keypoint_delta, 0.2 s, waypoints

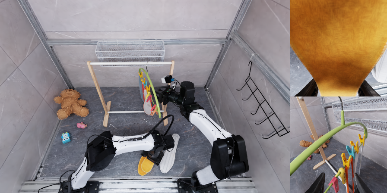R 62 582 550, -79 17 58, 61 14 78, 47. L 34 855 275, -8 100 1, 86 7 -51, 59. Camera 895, 0 75 66, 100 0 0

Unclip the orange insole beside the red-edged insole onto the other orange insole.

R500500500497499497503501503 L487506499479501496486494489
